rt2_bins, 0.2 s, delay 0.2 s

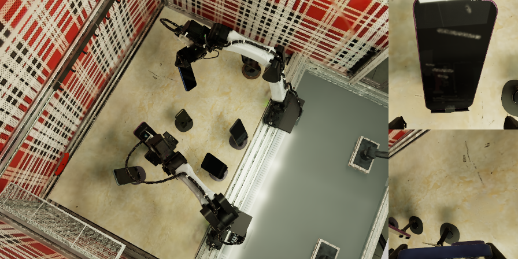R 453 -209 267, 45 30 -84, -29 -84 -46, 72. L 401 136 147, 54 -25 -80, -25 -96 13, 93. Camera 125 331 1563, 11 -22 -97, -89 -46 0

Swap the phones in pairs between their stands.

0 128 128 128 128 128 128 172 143 124 134 140 124 132 0
